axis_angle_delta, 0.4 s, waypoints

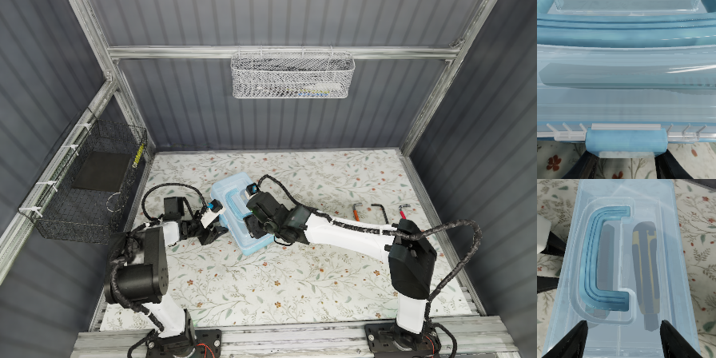R 322 100 144, 59 36 -72, 51 -86 -1, 61. L 349 226 55, 41 -70 -58, -86 -50 0, 46. Camera -120 84 879, 63 -3 -77, -4 -100 1

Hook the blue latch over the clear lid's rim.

right position: -0.6 -0.6 -1.1; rotation: -0.85 0.51 0.14 2.9; gripper: 6.1
left position: 0.2 -0.6 -0.6; rotation: -0.89 -0.45 0.07 7.2; gripper: 3.6
